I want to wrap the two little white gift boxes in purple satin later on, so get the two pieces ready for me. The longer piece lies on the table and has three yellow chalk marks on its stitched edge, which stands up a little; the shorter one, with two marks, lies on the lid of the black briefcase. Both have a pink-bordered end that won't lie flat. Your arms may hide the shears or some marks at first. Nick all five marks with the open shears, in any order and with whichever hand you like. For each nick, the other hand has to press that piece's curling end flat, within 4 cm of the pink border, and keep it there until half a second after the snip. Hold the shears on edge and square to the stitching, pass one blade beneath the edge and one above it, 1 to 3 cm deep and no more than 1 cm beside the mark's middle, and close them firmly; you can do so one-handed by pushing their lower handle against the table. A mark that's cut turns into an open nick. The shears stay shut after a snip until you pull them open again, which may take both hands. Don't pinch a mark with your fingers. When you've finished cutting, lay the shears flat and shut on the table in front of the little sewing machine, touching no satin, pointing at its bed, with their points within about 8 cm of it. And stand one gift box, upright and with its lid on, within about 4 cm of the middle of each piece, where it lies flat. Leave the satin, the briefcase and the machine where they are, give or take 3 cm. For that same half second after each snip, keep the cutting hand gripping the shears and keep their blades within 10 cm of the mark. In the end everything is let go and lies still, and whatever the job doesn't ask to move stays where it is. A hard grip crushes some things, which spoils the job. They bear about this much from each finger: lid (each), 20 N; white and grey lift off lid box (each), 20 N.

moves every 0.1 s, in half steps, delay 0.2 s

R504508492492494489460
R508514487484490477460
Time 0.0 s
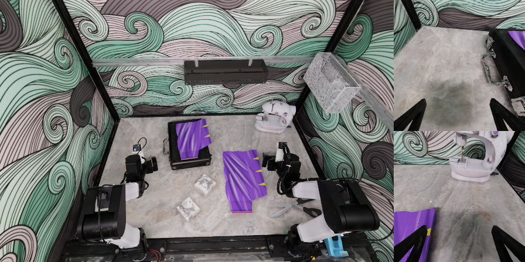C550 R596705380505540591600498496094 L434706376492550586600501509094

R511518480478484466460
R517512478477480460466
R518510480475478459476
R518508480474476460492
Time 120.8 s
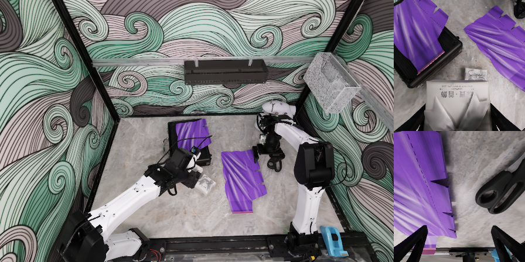C550 R581711368500599484600501502092 L495686349531580552582505443071

R419470496517472503500 L481488584498468504500
R419474494518472504500 L480492586498468504500
R420474491518472504500 L480498586497470502500
R421472490518472504500 L479502588495470503500
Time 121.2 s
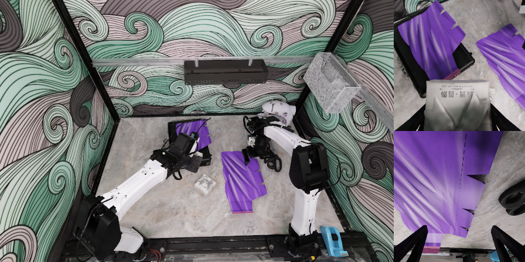C550 R570710366501599487599501514092 L495682361525580555588504453071

R420468491519472506500 L479510588495470503500
R420468488517472507500 L478514589495470503500
R421468485517472507500 L477524585494470502500
R421468482517472507500 L474528585494470502500
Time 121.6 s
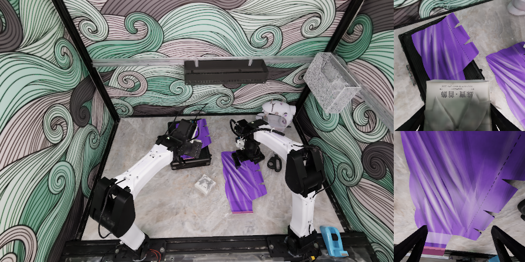C550 R556710363501600492596501530092 L494680378519580557594503465071

R421466482519472509500 L475534582497472502500
R422464480519470509500 L476538581497472502500
R422464480520472511500 L478544579498472504500
R421464478520472511500 L481546580498472504500
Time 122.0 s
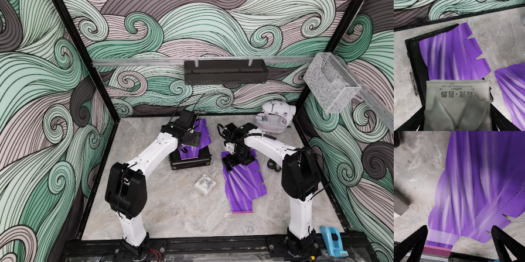C550 R544709359500600495590502543092 L493683391513581557597502475071

R419464476520472511500 L480552576498472504500
R419464476521472512500 L478556572498470504500
R418462475519472513500 L477568558496476505500
R418460477522472514500 L479578549499482506500
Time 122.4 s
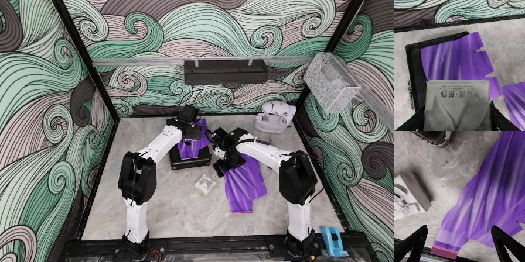C550 R533708354498600499583502555092 L493688403508581558599501485071

R421460478522474514500 L479574532499488506500
R427460483522476517500 L482560527502490503500
R437458491520480515500 L482548520502490503500
R457458501519486513500 L482542513501490504500
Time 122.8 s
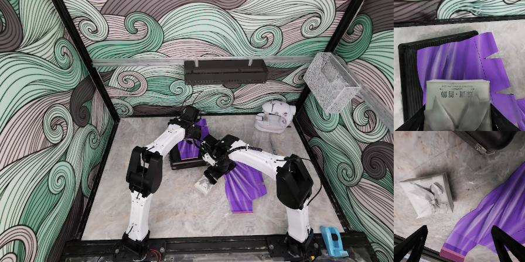C550 R523708348495600502576502565092 L492696408505582557599502488071

R460458502518488512500 L481544508499492506500
R461458501518490512500 L481546504496492505500
R458458500519490513500 L480546502496492505500
R460458502518490514500 L480544502496492505500
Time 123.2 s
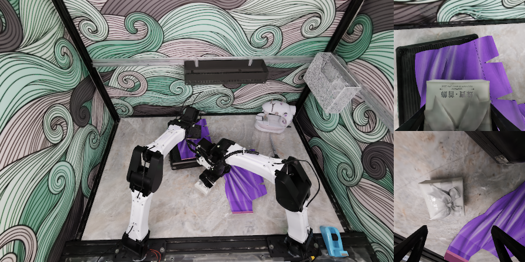C550 R518708346493600504572502569092 L492697410506581559599501489071

R463456504516490513500 L480544502496492505500
R468458503516492513500 L480544502496492505500
R467456502516490513500 L481544501495492506500
R464456501516490513500 L481544501495492506500
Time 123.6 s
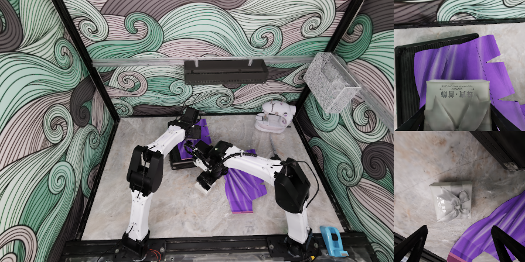C550 R514708344491599506569502572092 L492698410506580559599501489071

R471456504515492511500 L481544501495492506500
R476456507515494511500 L481540501496492505500
R478458511515496511500 L481538501496492505500
R479458512515496511500 L481536501496492505500
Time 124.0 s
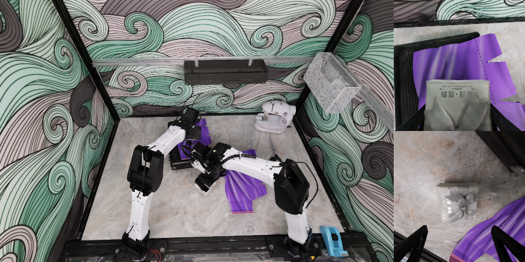C550 R513708343490599506568502574092 L492699410506581559599501489071

R479458512515496511500 L483534500496492505500
R481458511514496510500 L486524500498494504500
R481460508511496509500 L493508500
R486472508509498509500 L494506499
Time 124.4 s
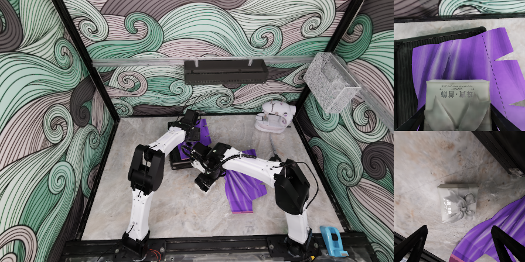C550 R512706343489599509567501574092 L491703410503581558600502492071

R493486505505500504500 L496506498
L496506498
R502506499 L497506495
R502506499 L498506497
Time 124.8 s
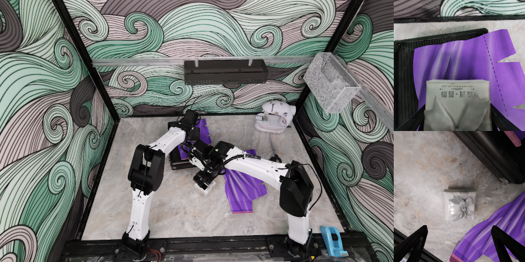C550 R510702345485598513566500575092 L490703410502581558600502492071

R502506499 L497506495
R502506499 L497506495
R502506499 L497506495
R500506497 L498504497
R502506499 L498504497
R502506499 L497506495
R502506499 L498504497
R502506499 L498504497
R502506499 L498504497
R502506499 L498504497
R502506499 L498504497
R500506500 L498504497
R500506500 L498504497
R500528500 L498504497497500502521
R497552500497498500500 L498504497498500501521
R497568500 L502482496500500500513
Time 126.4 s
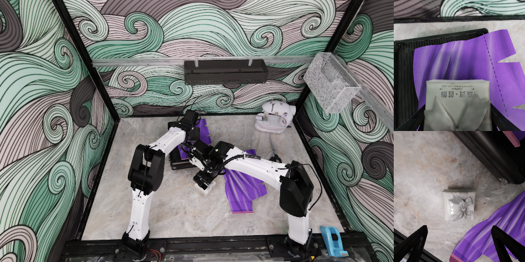C550 R510702345485598513566500575092 L490703410501582558600503493080

R492568503 L509452499505502497500
R487556506 L510432493505502497500
R486546508 L511412487505502497500
R486540508 L514392485507504495500
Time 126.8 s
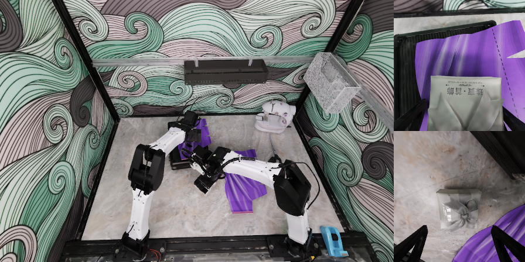C550 R511712344487599512566500575092 L488705409499583556600505494092

R489536505 L518376487511504492500
R491530504 L520368493516504488500
R492524503 L522372497519504489500
R494520502 L522384499519504489500
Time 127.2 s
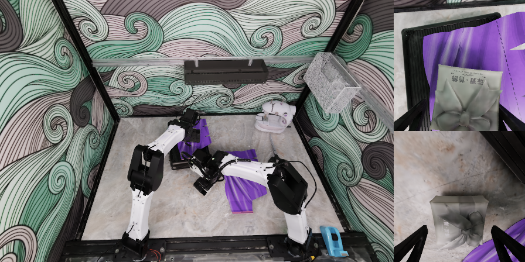C550 R510718345486598512566500575092 L487701406496586551599508494092

R496518501 L523396501516504488500
R497518500 L523402501516504488500
R497516500 L526404501518504487500
R499516498 L526404501518504487500
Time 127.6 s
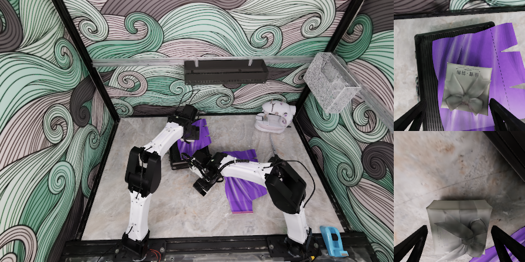C550 R509720345485598513566500575092 L486694404496586551599508494092

R499516498 L527402503518504487500
R500516497 L528400505521504488500
R500512497 L529406506521504488500
R499510496 L528414505520504486500
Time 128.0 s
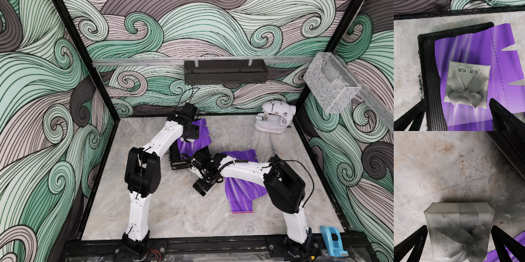C550 R509722346485598513566500575092 L485691403496586550599508494092

R499508496 L529418506520504486500
R500508497 L530418508520504486500
R500508497 L530418508520504486500
R500506497 L531418510521504485500
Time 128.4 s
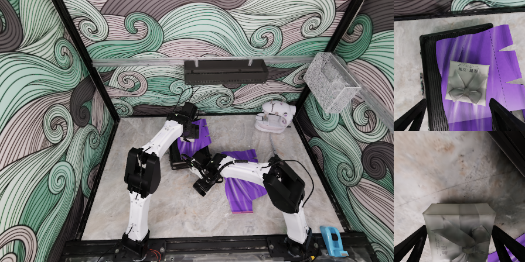C550 R509722346485598513566500575092 L485691403495587550599509494092

R500504497 L526426509520504486500
L520450508515502490500
L513480508507502493500
L509506506
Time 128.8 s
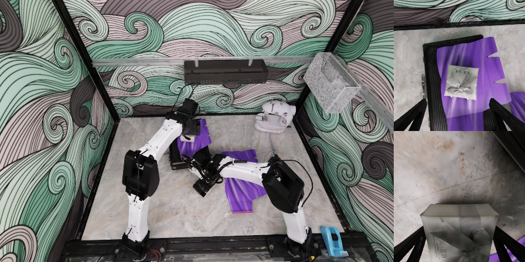C550 R509723345485598513566500575092 L488680403500582557600505494092

L506516501
L503516500
L501516502
L500516500
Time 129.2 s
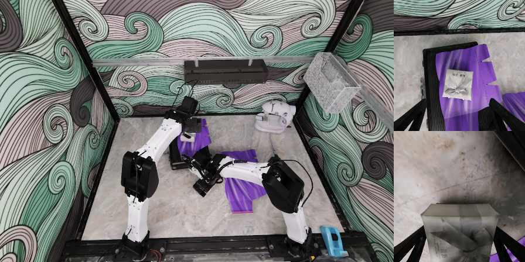C550 R509723345485598513566500575092 L489678404502581559600503493092

L498516501
L499516498
L499516498
L497514500
L499514498
L499512498
L499506498
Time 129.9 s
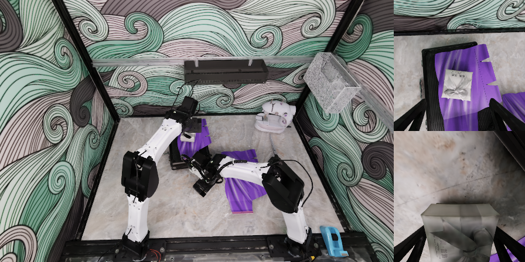C550 R509723345485598513566500575092 L489679404502581559600503493092

hold
hold
hold
R500500500499500498495
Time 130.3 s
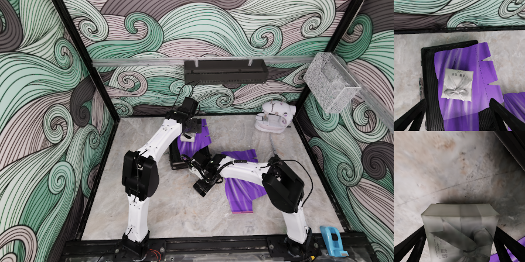C550 R509723345485598513566500575093 L489680404502582558600503493092

R500500500499500498495
R500500500499500498494
R500498500500500500494
R498496501500500500494
R497496502500500500494
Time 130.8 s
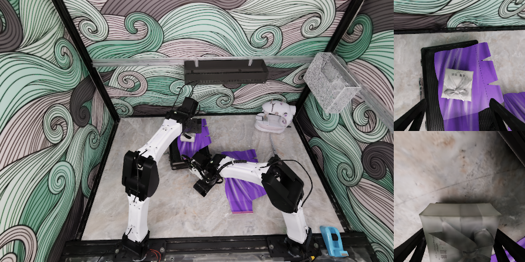C550 R509724345486598512566500575084 L489680404502582558600503493092

R497496502500500500494
R495496503501500502494
R495496503501500502494
R497496502501500502494
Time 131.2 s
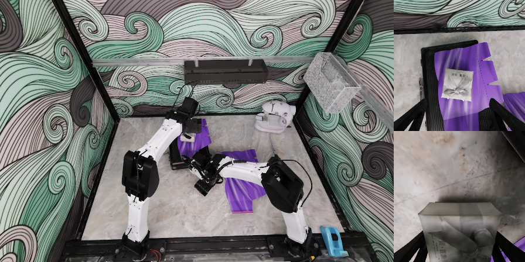C550 R509724345487598511566500575076 L489680404502582558600503493092

R497496502501500502494
R497498502
hold
hold
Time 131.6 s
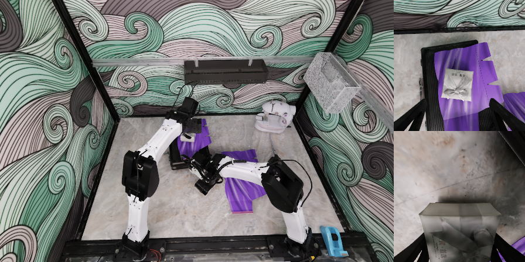C550 R509723345486598512566500575070 L489680404502582558600503493092

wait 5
R498478501
R498458501
R504436502
R514422500
R526412499
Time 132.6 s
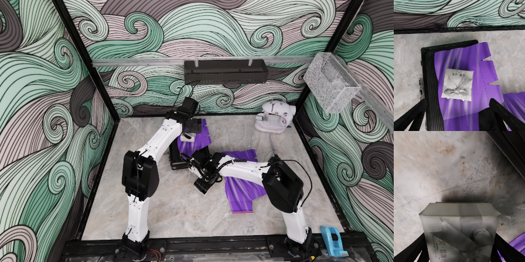C550 R508721346486598512566500575070 L489680404502582558600503493092

R535404497
R532422500
R529448499
R522474497
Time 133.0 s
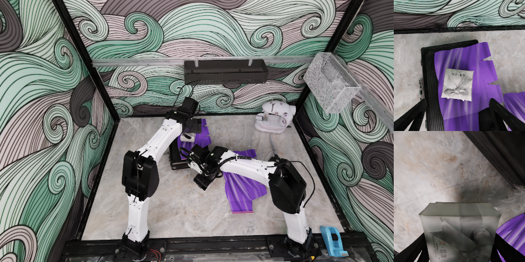C550 R509709347485598512565500576070 L489680404502582558600503493092

R518484494
R515482497
R512482499
R507484500
